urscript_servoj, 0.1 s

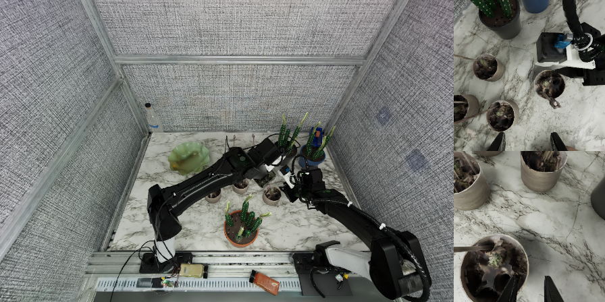R joints 13 67 33 -15 -15 -21, 295 -195 105, 57 38 -73, 62 -78 8, 25. L joints -59 104 109 -59 -9 2, 263 -77 267, 43 -41 -80, -81 -57 -14, 41. Camera -134 70 876, 64 0 -77, 0 -100 1
servoj([0.2344, 1.1662, 0.5846, -0.2555, -0.2539, -0.3744]) # right
rq_move(187) # right
servoj([-1.0312, 1.8238, 1.9043, -1.0268, -0.1639, 0.0299]) # left
rq_move(144) # left

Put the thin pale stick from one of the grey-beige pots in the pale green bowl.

servoj([0.2344, 1.1668, 0.5851, -0.2563, -0.2542, -0.3744]) # right
rq_move(190) # right
servoj([-1.0768, 1.8994, 2.0203, -1.1186, -0.1281, 0.0178]) # left
rq_move(145) # left
